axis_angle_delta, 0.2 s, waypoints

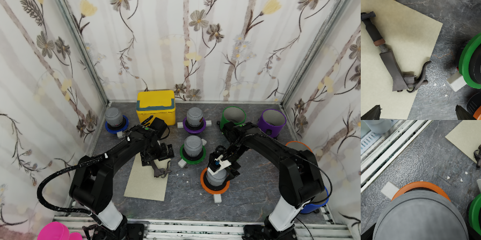R 216 -102 130, -36 47 -81, 78 63 2, 88. L 285 148 113, 7 -18 -98, 23 -95 19, 99. Camera -133 39 920, 63 2 -77, 2 -100 -1

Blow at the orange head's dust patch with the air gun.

right position: -0.3 -0.1 -1.4; rotation: -0.45 0.19 0.87 1.5; gripper: 7.0
left position: 0.6 1.5 -3.9; rotation: 0.77 0.38 0.51 12.2
